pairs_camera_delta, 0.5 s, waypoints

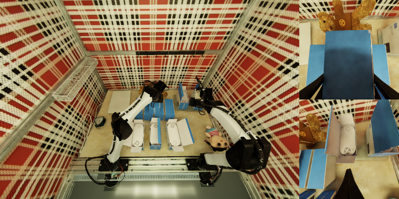R 345 18 748, -4 -6 100, 99 15 5, 0. L 42 -2 759, 5 12 99, 100 2 -6, 81. Camera 799, -1 -63 -77

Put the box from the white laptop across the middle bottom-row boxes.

R: position x=+0 y=+0 z=+0 rotation rx=-0.1 ry=+0.0 rz=+0.0 | L: position x=+3 y=+9 z=+17 rotation rx=-1.8 ry=-1.0 rz=+0.7 grip=+11
